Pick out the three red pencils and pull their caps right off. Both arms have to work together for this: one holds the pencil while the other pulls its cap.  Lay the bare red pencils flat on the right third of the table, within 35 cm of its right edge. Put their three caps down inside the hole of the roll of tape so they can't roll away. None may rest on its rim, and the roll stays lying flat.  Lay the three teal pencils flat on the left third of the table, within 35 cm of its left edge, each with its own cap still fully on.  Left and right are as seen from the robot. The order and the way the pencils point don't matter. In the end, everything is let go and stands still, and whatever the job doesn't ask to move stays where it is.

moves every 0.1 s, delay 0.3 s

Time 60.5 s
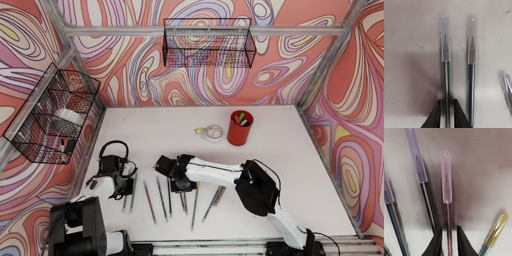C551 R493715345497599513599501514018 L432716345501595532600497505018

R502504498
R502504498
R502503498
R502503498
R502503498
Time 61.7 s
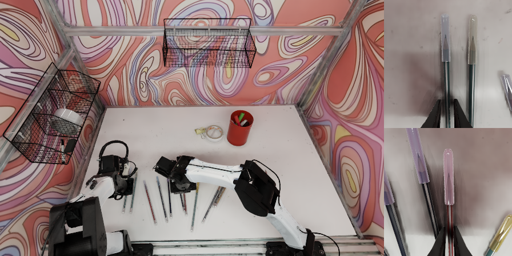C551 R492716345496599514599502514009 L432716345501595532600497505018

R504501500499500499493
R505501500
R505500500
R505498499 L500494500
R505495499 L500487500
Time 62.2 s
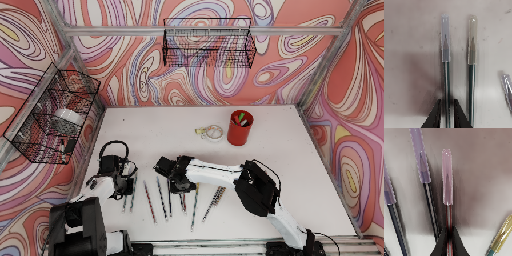C551 R492716345495599514599503514006 L432716345501595532600497505018

R504486498 L500474499
R504477498 L501466497
R504463498 L509459497498500497500
R500449501 L518456496496500494500
R496437506502500505496 L536464498495499488500
R497432508502500509496 L550474502495499483500
R506441511501501516496 L561488504495498479526
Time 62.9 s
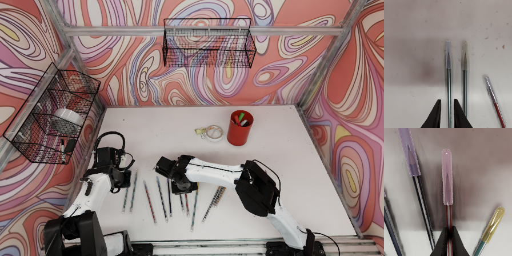C551 R495714344500599511599498514006 L432701349500593538600498505018

R512449517501503523496 L564495508495497477526
R516461524501504530496 L565498514496496476514
R509470529502504535496 L565497519497496476500
R500475531504503539496 L565493524500495475500
R493475532506501541496 L565490527501495475500
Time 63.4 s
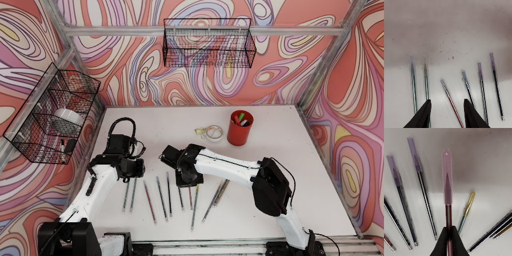C551 R501701345494599508599506510006 L451691354518591538598480503043

R490471533507501542496 L565489528502495475500
R488466535508500541496 L566489529502496475500
R487463533509500538496 L567488530503496475500
R486462531510499535496 L567487531503497475500
R485463525511498530496 L564491531503497477500
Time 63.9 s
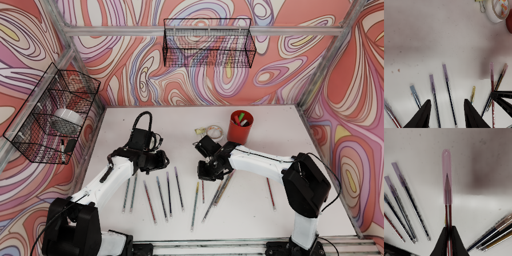C551 R515703352461592506592540496006 L479688362542582539588452506043

R485463523511497527496 L561494532503497479500
R484463521511497522496 L552503530503498484500
R485463519511497519496 L544510529503498489500
R485464517511497516496 L534513526503499493500
R486466514510498513496 L527514523502499495500
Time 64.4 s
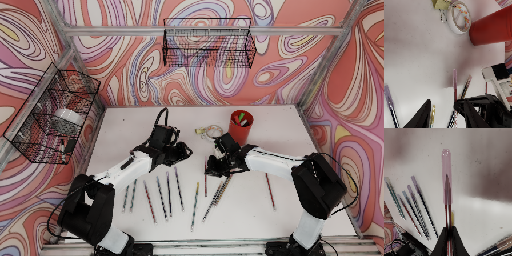C551 R517702357441580508580559492006 L500688371558570542575434507043

R487467513510498511496 L519511518502499497500
R488467513510498510496 L515510515502499498500
R489468512509498509496 L510509511
R490472512508498508496 L508509509
R493481510506499506496 L505508506
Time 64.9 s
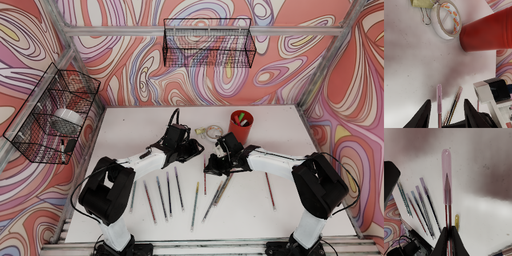C551 R516701359435576509575565494006 L512693378563565543569428507043

R495488508504499503496 L504507505
R496493505503500502496 L503506504
R498496503 L503506504
L502507504
L502507503
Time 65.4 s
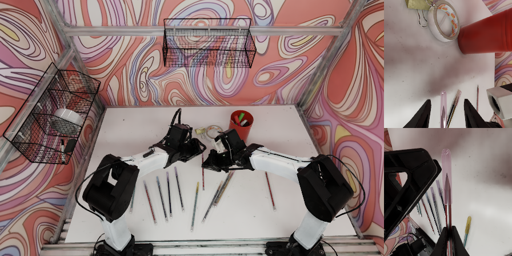C551 R514694361430570513570571499006 L514693379563564544568427507043

L502506502
L501504501
hold
hold
hold
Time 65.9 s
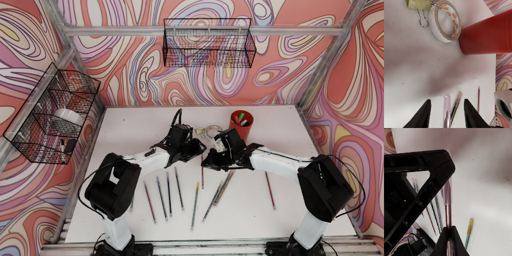C551 R513693362429569514570572500006 L514695380563564544569428507043

hold
hold
L500501500500500500460
L499501500500500500460
L499501500500500500478
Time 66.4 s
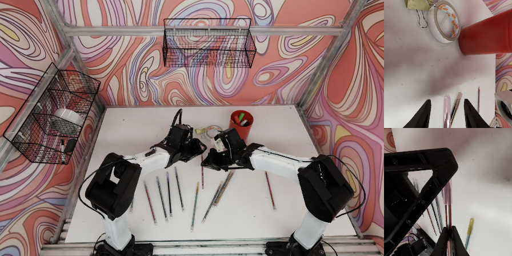C551 R513693362429569514570572500006 L514695380563564544568427507043

L499500499500500500492
L500500499499500500492
L500500499499500500493
R500501495 L500500508
R500501491 L500500516
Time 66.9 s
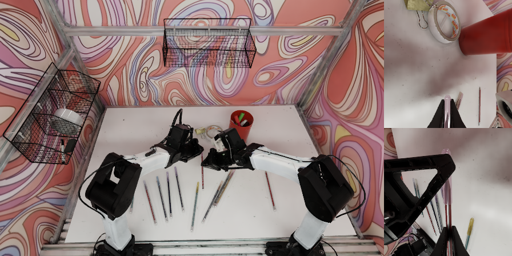C551 R513693362429569514570572500006 L514695380563564544569428506008

R501501487 L500500524
R499501484 L498500529
R499502483 L499501532500501502493
R500503482499500499496 L502502533502503505493
R516505485499500494496 L513503534508509515493
R531506489499500490496 L521503534513513524493
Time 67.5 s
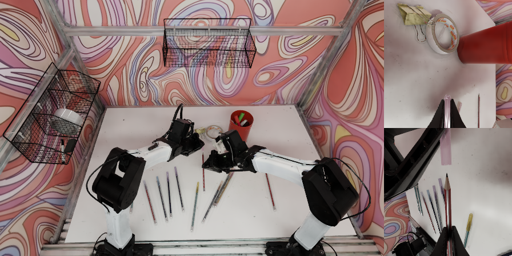C551 R514692359429569514570572500006 L515694389562563546569428506008

R555509491498501483496 L527503535519517533493
R573514491498500478496 L530505532522519539493
R587519488496500473496 L527511529521519541493
R592522484495498470496 L520516529521517542493
R593524480494497468496 L511529526516514539493
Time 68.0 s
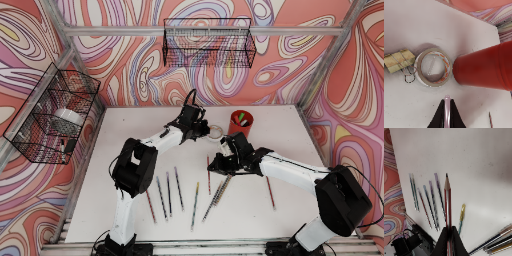C551 R522690356434573517574567502006 L525691407556565551580441486008

R594524477493496468496 L506538522513511535493
R594522476493496468496 L499542513507508527493
R594520476492496468496 L494541505503505519493
R592519477492495469496 L492530500500503513493
R590520477492495470496 L494517500500502507493
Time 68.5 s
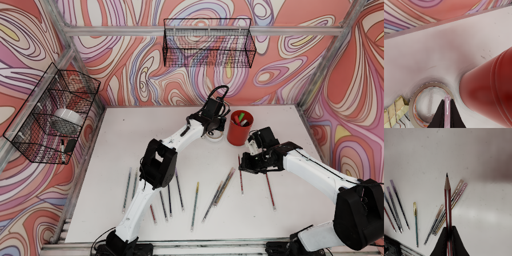C551 R555692356460589520591541499006 L537694420540569560590483459008

R571532478492494476496 L496511499500501505492
R552542480492494481496 L497509499500501504493
R528546485493494488496 L497509499500501504493
R513545493496495493496 L497509499499501503493
R506537498497497496496 L497509499499500503492
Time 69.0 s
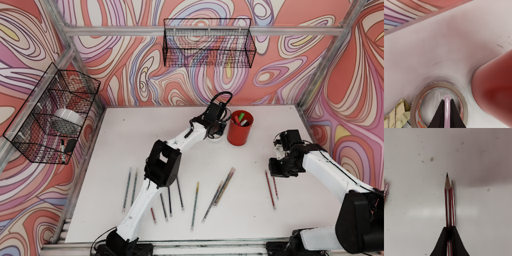C551 R588699352491598518599510496006 L536702421535573559590493456008

R504530499498499498496 L498509499499500503493
R503521499 L498508498
R503519497 L498506499
R503515494496500499496 L499502499
R503513492495500499496
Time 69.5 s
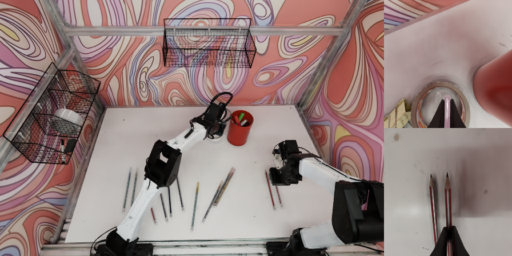C551 R592712351496599516600503501006 L536704421533573559590495456008

R503511491495500499514
R503511490494501499514
R503511489494501499511
R502509490494501499500
R502505492496500499500 L501498500
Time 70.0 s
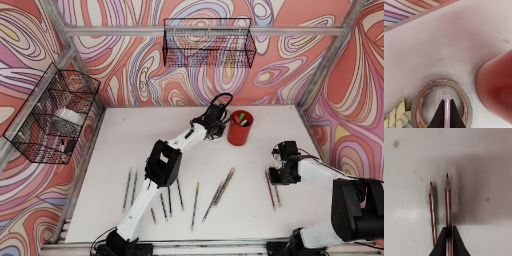C551 R592713352497598518600503502013 L535704421532574559590496456008

R501502495 L501498500
R500501496 L501498500
R500501496
R500501497
hold
